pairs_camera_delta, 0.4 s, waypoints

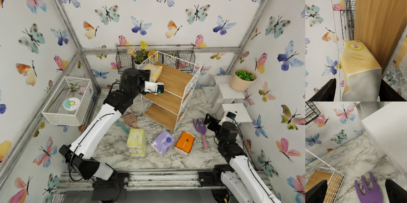R 379 106 791, 11 -53 84, 88 44 17, 89. L -24 -127 670, 40 -52 75, -9 79 60, 60. Camera 878, -1 -63 -77

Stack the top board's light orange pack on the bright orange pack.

R: position x=+0 y=+0 z=+0 | L: position x=+0 y=-15 z=-10 rotation rx=+1.9 ry=+0.4 rz=-0.2 grip=-22
